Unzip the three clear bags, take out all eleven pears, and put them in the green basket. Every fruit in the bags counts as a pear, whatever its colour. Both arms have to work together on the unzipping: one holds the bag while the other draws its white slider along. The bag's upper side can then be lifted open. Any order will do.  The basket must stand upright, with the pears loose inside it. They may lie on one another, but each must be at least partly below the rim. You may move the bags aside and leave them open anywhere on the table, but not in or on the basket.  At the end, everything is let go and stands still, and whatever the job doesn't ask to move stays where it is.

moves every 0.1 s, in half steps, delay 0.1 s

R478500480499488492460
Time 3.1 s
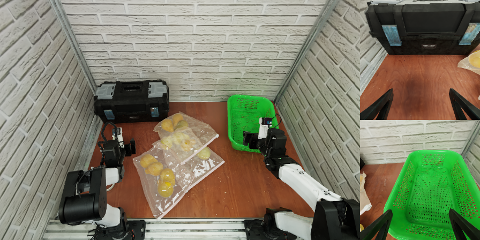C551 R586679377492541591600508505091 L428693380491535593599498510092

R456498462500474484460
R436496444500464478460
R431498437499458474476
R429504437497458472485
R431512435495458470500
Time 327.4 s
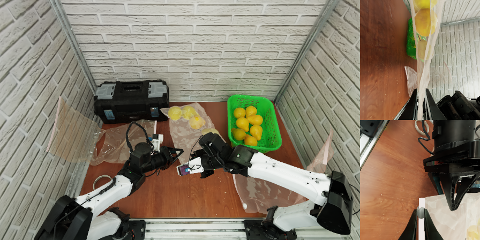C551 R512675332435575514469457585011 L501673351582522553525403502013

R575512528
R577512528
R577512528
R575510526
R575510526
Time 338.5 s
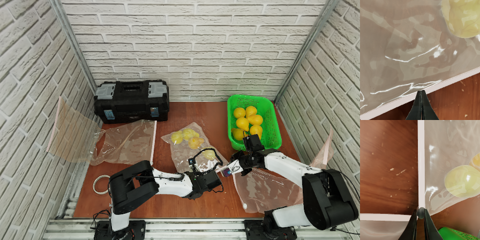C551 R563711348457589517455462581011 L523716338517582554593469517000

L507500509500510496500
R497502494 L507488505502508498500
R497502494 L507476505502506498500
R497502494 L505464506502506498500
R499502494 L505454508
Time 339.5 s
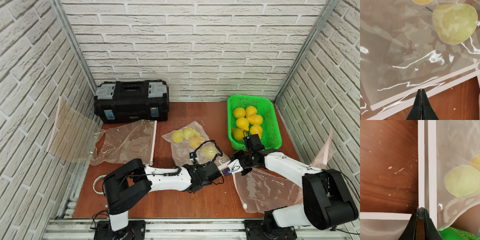C551 R563711349457589518455462581011 L525706340520583552594469514000

R500502496 L493460509
R500502496 L490478505
R500502496 L490484505
R498502496 L492484505
R498502496 L493484507
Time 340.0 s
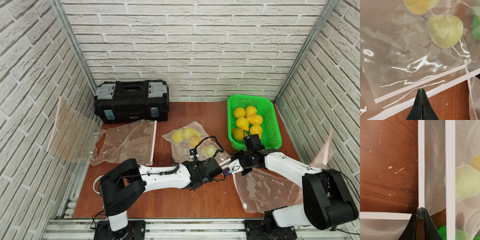C551 R563711349457589518455462581011 L525703340520583552594468514000

R498502496 L493484507
L494488505
R500502496 L494496505
R500502496 L494502503
R500502496 L496504502
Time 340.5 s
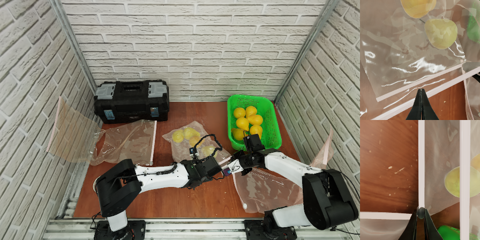C551 R563711349457589518455462581011 L525701340522582552594467513000

L496504502
L496504502
L496504502
L496504502
L496504502
L496504502
L496504502
L496502500
R500500498500500500514 L508512503511504513507
L521522504521508526500
R500500500500500500521 L533530505528512537500
R501496510502504500510 L550530497530518539500
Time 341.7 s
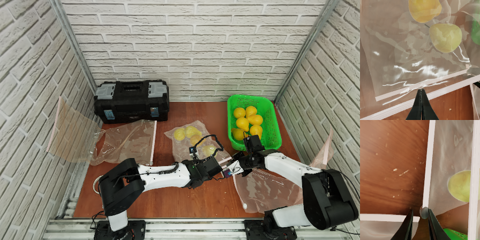C551 R563712347456589515453463580028 L524703344512580559597477512000

R513472505502508500505 L553522490532522537500
R524450498502508500500 L548516495534522535500
R529442489500518502500 L529508511541514524500
R529444487498528504500 L515500525546510513500
R526456479494534505500 L507472533551506503500
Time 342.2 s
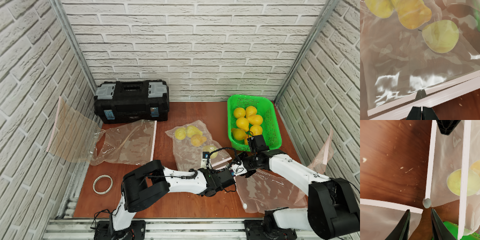C551 R566706344457588517457463582033 L528706346501566575600498501000

R528464475489540507500 L506452536554506496500
R522480482488534505500 L515422531550508493500
R515494488490524501500 L523398526547508489500
R508502495492514499500 L529376523545508485500
R506502501496510498500 L528398513533506485500
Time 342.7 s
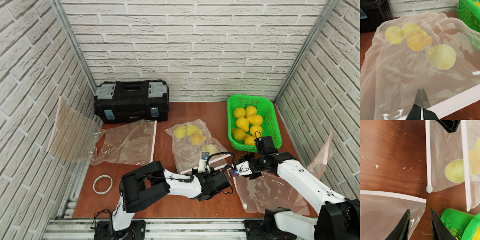C551 R568701340456588519470466589033 L526697352500541591600502499000

R509500507500510498500 L518410516527506487500
R507500509500510498500 L512416521523506492500
R505500508502508498500 L507410525525508491500
R503498508 L514422517521508490500
R503498508 L516420518517510488500
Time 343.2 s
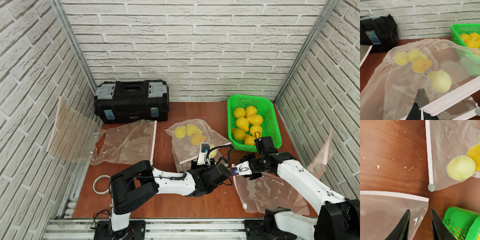C551 R569702340458589519473468591033 L523682358499526597600501500000

R501498506 L517420524515512490500
R501496506 L510414535513512491500
R498498504 L508408541515512488500
L511412543513516489500
L519416546511518489500
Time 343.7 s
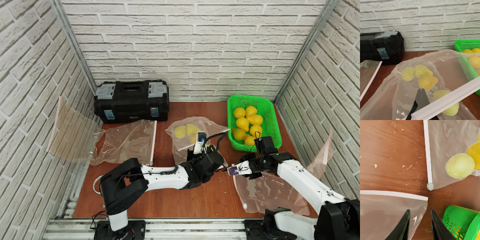C551 R569702340458589521474467591033 L518670367496518598600502504000

L519418550509520487500
L522414554508522485500
L522412558510522483500
L524412558510524483500
L525418562510524485500
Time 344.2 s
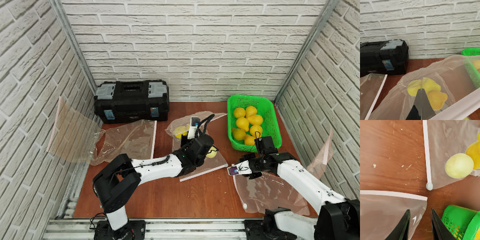C551 R569702341458588521474466591033 L511661380494516598600504506000

L523422562510524485500
R482486516496510502537 L523430566510524485500
R464474536492520505537 L523440568509524487500
R449462554491530507520 L526454572509526489500
R445454568491540507500 L526470574505526491500
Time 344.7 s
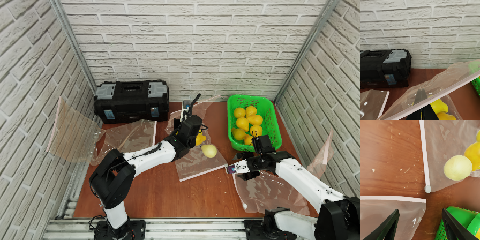C551 R565699343458589520478469593069 L503651395494513599600500506000

R447454570491546507500 L528482576505526493500
R447458570488548505500 L528480576505526491500
R447464570488550505500 L528478576505526491500
R447470568486550505500 L528474576507526491500
R446480564484550506500 L542478520503528494500
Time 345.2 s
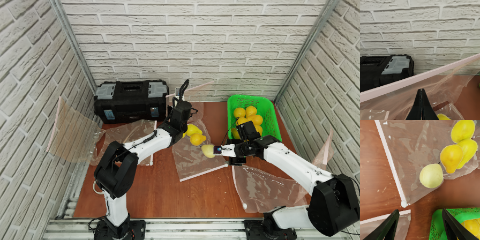C551 R552692356460588525502473596069 L496651411494514599600499506000

R445486566485550508500 L559484466499532494500
R445494566485550508500 L568488423495534494500
R445498566484550506500 L568480398497534494500
R442504564486550505500 L556470396499532490500
R442508564486550505500 L540470399499530488500
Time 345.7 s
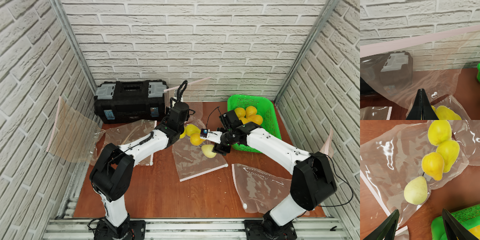C551 R541690367463589528526481595069 L497653404500519598600503499000

R442512564486550505500 L519482408497528488500
R442512564486550505500 L509492411495528488500
R463508546490538505500 L499498416495528488500
R482506522494524503500 L496500422495528488500
R499502506496514500500 L489500429495530488500
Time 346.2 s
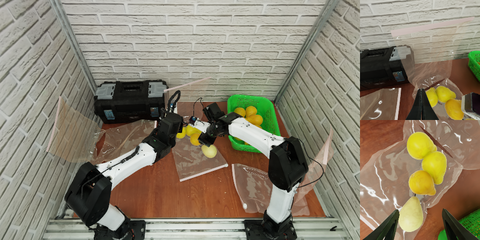C551 R529692378467589530550490586069 L490653386507524597600503492000

R498500504498508498500 L483502433495530488500
R497500506 L477504438495528490500
R495498507 L481504438495530490500
R495500507 L483506437495530492500
R494504505 L483508437493532493500
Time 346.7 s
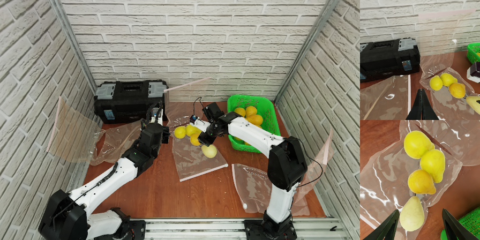C551 R529692378468590531553490584069 L477655376511528595599501489000

R498504500 L483510437493532495500
L483512437493534495500
L485514437493534495500
L485516437493534495500
L492514441493536495500
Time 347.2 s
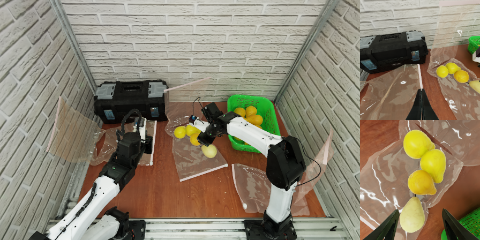C551 R529693378469590530553490584069 L461658364514532594599500486000

L501512448494536497500
L511512455494536497500
L531508469496534496500
L533506472497534494500
L532502477499532494500
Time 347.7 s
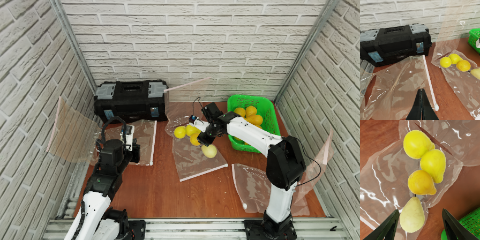C551 R529693378469590530553490584069 L454661357518537591598500480000

L524498477501528494500
L530494479503528494500
L532492483503528494500
L533494485503526494500
L529492485503526494500
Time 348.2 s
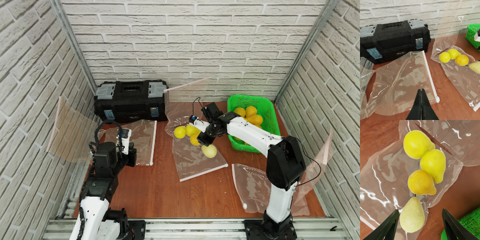C551 R529693378469590530553490584069 L450662354520539590598499479000

L529490485505526493500
L533490489505524493500
L539486492507524493500
L544486495507524493500
L542486498507524493500
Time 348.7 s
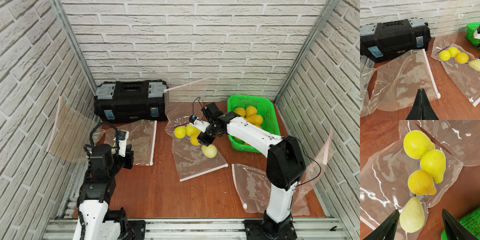C551 R529693378469590530553490584069 L449662352521540589597499477000

L540486500507522493500
L540484500507522493500
L534484500507518493500
L526484501508514495500
L518486502508510495500
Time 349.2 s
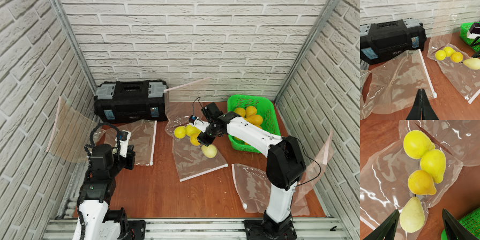C551 R529693378469590530553490584069 L452662351528538588596497471000

L508490503506506497500
L504494502
hold
hold
L496500500
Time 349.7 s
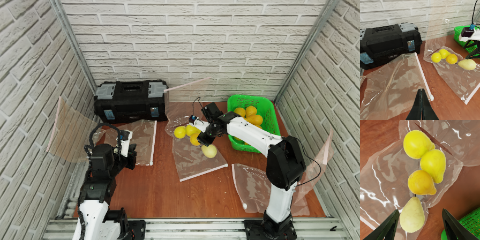C551 R529693378469590530553490584069 L454660352531536588595497467000

L496502500
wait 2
R486508524503508506507
R475516547507514511507
R465526566510520515500
R461540574510524517500
R461544574508526517500
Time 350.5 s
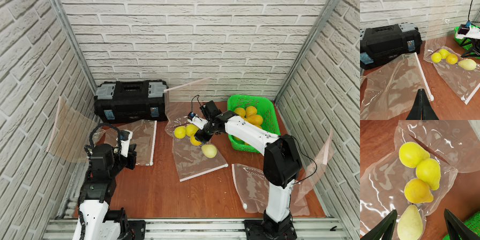C551 R525694385466587536559490580076 L454661352531536588594497467000

R462542576510526517500
R463548572510520515500
R467558566507514509500
R472568555505510506500
R475572549502506504500
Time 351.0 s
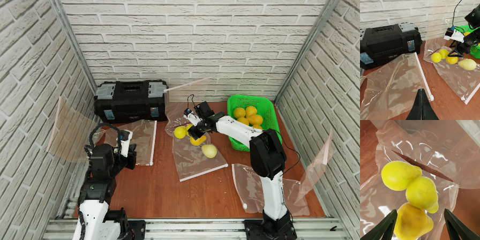C551 R518702396464583542567492574076 L454661352531536588594497467000

R480564538
R483556534
R490536523
R494524517
R497516510502504502495
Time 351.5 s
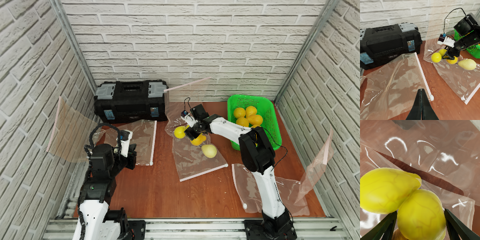C551 R515711401464583543568492573076 L454661352531536588595497467000

R499516510500504502495
R499516508500504500492
R501518508500502500492
R500518504500502500492
R502516502498502500494
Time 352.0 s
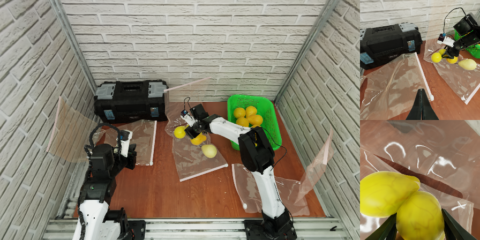C551 R514711403463582544568491573063 L454661352531536588595497468000

R504516500
R506516495
R508514495
R507512493
R507512493
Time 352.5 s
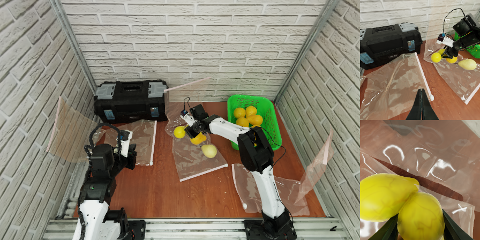C551 R514712403463581545569492572061 L454661352531536588595497468000

R505510493
R505510493496500496495
R505510493498500496495
R505510493498500496492
R505508493498500496492
R505510493498500496492
R507510491496500496492
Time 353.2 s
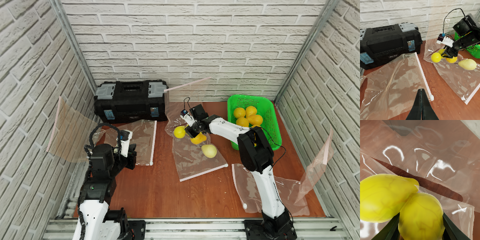C551 R514711404463581546569491572055 L454661352531536588595497468000

R507510491496500496495
R507510491496500496495
R510468483496500496506
R516424476
R519382470
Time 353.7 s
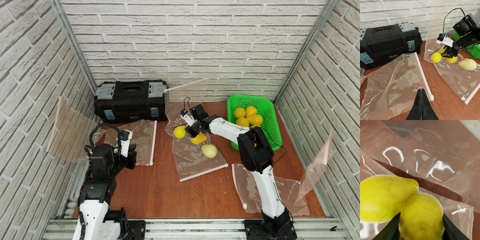C551 R515711403464582544569491572054 L454661352531536588595497468000

R517342472
R505350489507498507500
R491364509517498512500
R486392518520498514500
R482410520520498514500
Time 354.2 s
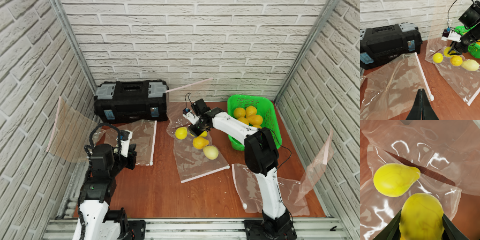C551 R520702396470589535569494572053 L454661352531536588595497468000

R481412526522498516500
R477408531524498518500
R477412531524498518500
R479424526522498516500
R484454520515500510500
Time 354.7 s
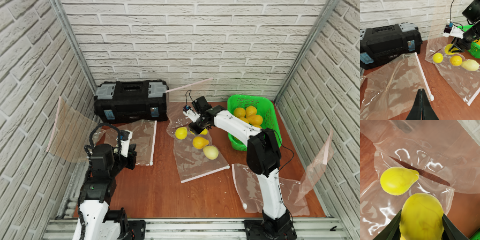C551 R518693398466584542569492572053 L454661352531536588595497468000

R491488509507500505500
R496512502
R500518498
R502520496
R501520494
